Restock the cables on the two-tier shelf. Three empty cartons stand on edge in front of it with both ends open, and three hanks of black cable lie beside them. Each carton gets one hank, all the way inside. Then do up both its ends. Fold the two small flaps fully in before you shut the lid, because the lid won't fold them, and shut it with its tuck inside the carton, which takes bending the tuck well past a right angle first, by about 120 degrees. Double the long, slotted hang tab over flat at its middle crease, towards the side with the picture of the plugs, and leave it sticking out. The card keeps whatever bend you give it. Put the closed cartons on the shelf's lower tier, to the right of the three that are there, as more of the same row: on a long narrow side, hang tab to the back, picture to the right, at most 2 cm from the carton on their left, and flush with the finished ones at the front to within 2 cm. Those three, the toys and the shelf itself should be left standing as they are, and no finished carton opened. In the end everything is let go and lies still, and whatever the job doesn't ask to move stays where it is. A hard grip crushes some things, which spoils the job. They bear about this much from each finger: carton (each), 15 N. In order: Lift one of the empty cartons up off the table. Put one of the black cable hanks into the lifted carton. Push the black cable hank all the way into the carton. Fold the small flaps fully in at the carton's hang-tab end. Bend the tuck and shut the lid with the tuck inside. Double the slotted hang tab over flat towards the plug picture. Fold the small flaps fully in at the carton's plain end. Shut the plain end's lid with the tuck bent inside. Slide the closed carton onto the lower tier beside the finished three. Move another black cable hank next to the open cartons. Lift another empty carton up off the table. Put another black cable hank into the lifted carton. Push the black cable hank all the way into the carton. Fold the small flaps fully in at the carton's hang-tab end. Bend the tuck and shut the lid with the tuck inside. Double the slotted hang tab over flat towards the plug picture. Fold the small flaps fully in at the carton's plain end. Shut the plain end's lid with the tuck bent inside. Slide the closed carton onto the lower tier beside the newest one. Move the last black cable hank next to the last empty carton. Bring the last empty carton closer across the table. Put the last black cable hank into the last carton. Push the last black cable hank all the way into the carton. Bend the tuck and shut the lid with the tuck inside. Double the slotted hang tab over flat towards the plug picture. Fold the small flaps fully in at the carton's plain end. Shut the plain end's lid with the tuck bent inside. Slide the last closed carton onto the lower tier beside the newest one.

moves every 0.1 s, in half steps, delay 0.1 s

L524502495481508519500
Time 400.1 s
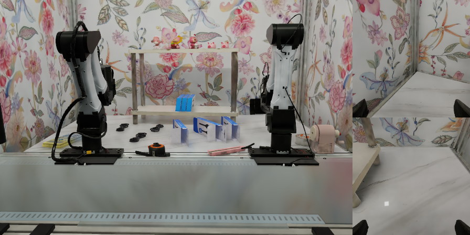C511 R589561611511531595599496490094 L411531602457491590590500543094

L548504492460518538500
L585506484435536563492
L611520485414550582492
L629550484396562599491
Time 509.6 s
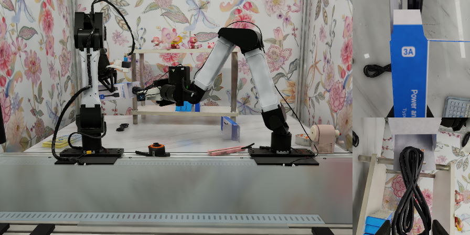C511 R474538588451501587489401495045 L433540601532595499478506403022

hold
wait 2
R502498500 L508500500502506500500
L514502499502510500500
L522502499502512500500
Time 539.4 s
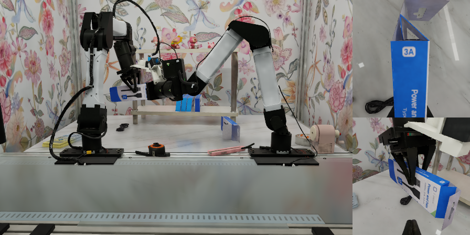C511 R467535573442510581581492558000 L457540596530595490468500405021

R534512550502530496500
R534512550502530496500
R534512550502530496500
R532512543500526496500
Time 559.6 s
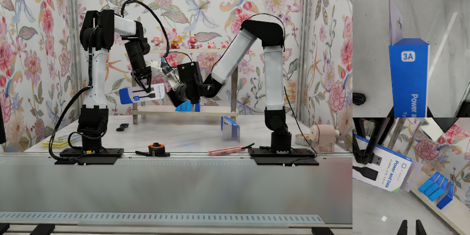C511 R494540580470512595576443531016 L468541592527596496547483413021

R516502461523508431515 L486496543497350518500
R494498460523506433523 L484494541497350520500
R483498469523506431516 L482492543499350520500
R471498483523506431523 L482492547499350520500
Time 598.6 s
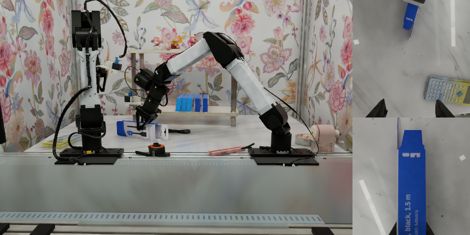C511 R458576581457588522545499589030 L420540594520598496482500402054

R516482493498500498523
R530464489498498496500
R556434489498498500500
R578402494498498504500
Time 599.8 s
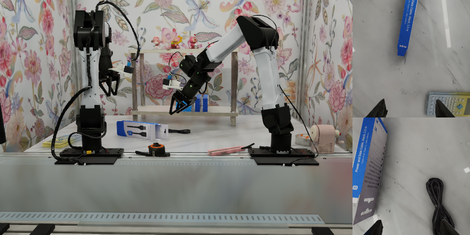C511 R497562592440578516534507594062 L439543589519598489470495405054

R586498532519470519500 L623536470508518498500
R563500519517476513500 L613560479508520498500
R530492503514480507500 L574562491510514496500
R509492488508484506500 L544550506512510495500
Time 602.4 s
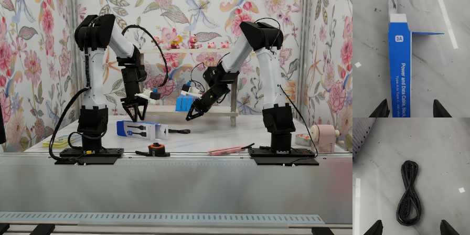C511 R507570599431570516522499598062 L461568579517598489455497411047

R484578511500504500500 L517548513
R488564507498504498500 L513528515
R490546502 L509518512
R490528504 L506514506
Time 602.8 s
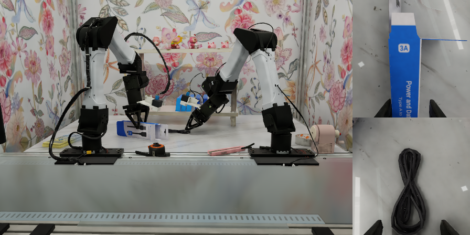C511 R507579599431571515523501597062 L462574581518598492455501411041

R490520504 L504514500
R490518504 L504514498
R492520502 L502514496
R492520502 L502510496
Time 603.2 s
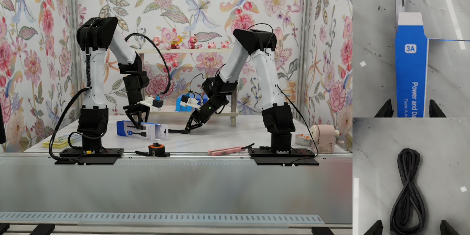C511 R506580599431570516523500597062 L463575581518598492455501411041

R492522500 L500506498
R494520500
R498512502
R500504504
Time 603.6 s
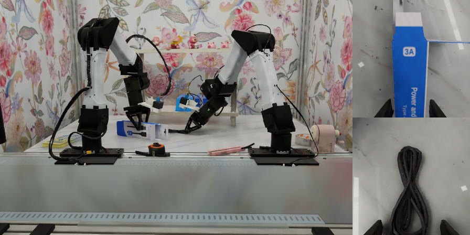C511 R505582599431571516523500597062 L463576581518598491455500411041

hold
hold
hold
hold
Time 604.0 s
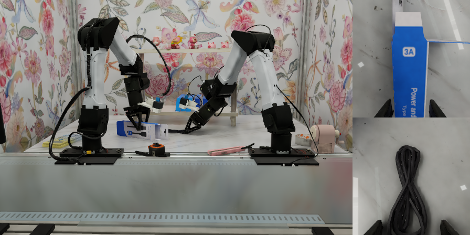C511 R505582600432571517524500597062 L463576581518598491455500411041

R500500500498500500473 L500500500500500500478
R500500500498500500473 L500500500500500500478
R500500500498500500485 L500500500500500500488
R500500500498500500490
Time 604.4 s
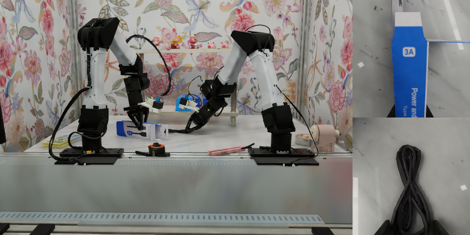C511 R505583600432571517524500597045 L463576581518598491455500411021

R500500500498500500490
R500500500498500500490
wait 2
R504488498500502496490 L498472500
R508474498498502494490 L498444502500502500500
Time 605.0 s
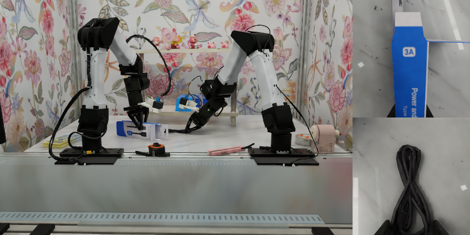C511 R505582600432571517524501597045 L463576581518598491455500411021

R508438508521506487490 L484396509
R509400518545508482490 L475356519504500498500
R501364518579508478490 L447344526506492492500
R497346516603508475490 L421350526504486490500
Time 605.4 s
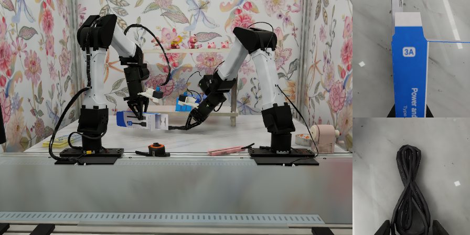C511 R505573601437573528526486596045 L461560586520598494457503410021

R492350506615508473490 L395380527500482490500
R488352505621510472490 L387402531497482488500
R482348501623512476490 L380432538495480486500
R476338495625514480490 L378458546495478486500
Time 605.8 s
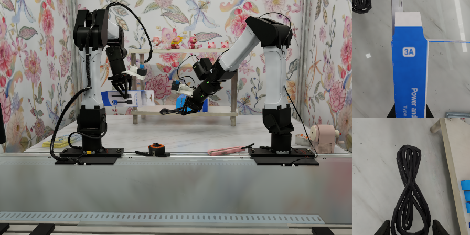C511 R500557595445559559516438577045 L442543596526597501473508404021

R467332485625514486490 L407478534495484488500
R461328478626514492490 L437484523498490490500
R453356470622512488490 L474482505498498492500
R446386468617512483490 L496480498500502494500
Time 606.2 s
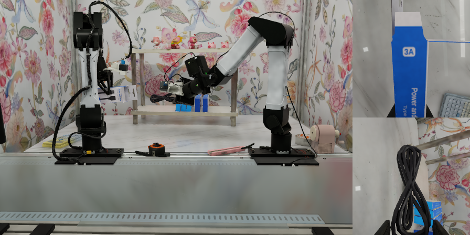C511 R491544590446530579506408539045 L428543602530595501485506401021

R433438477587510478490 L502482496
R427460487559508477490 L502484496
R440446503538508492490 L500486498
R454430510526506507490 L500486498
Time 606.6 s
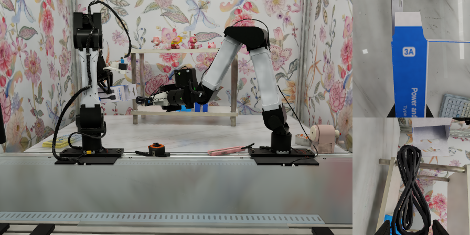C511 R475545586445510583485401502045 L428542602531595501484506401021

R482440509519506511490 L498488498
R498458504512506509490 L498494498
R506466502510506508490 L498496498
R506464502508506510490
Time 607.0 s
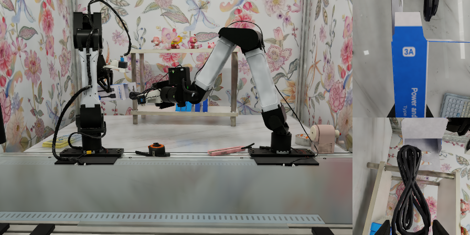C511 R472542587445506584486401497045 L429540601532595501483506402021

R506464502508506510490
R506464502509506512490
R504466500507504512490
R502472500504502510490
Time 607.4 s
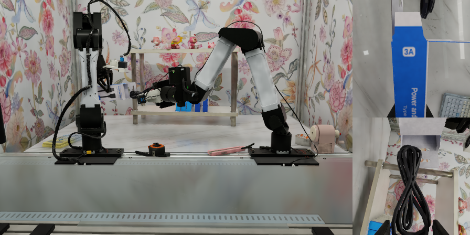C511 R473540587447504585487401496045 L428540601532595500483506402021

R502480500502502506490
R502488500
R500492498
R500494498
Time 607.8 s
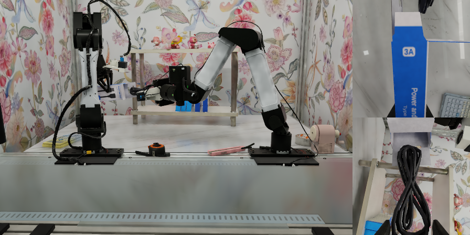C511 R473538587448501585489401494045 L428540601532595501483506402021

R500494498
R500494500
R500494500
R502494500
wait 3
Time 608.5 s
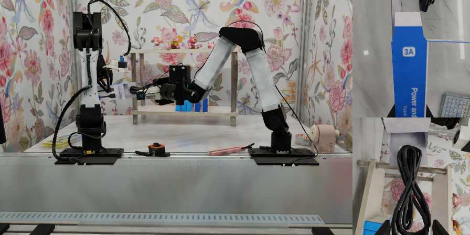C511 R473536587448500585490401494045 L428540601532595501483506402021

R500506500
R500508500
R500508500
R506506504500502498490 L508500500502504500500
R510506508500506498490 L514500499502506500500
R512506507500508498490 L522500499502508500500
R512506507500508498490 L524500499500510500500
R510506506500506498490 L528500499500510500500
